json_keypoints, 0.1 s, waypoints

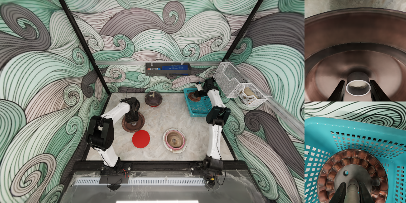R 623 -397 110, 58 10 -81, 17 -99 0, 19. L 320 217 86, 1 -1 -100, 21 -98 2, 41. Camera -55 60 795, 65 0 -76, 0 -100 0
{"right": {"points": [553.9, -409.4, 207.3, 619.9, -378.2, 110.0, 626.5, -416.5, 110.1]}, "left": {"points": [318.7, 218.8, 206.3, 326.8, 187.2, 86.9, 314.0, 246.9, 85.8]}}

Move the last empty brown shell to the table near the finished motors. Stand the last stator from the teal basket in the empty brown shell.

{"right": {"points": [553.9, -409.6, 207.3, 621.4, -387.2, 110.0, 625.0, -407.5, 110.1]}, "left": {"points": [340.6, 185.0, 206.2, 342.7, 175.2, 86.2, 339.4, 195.0, 86.2]}}
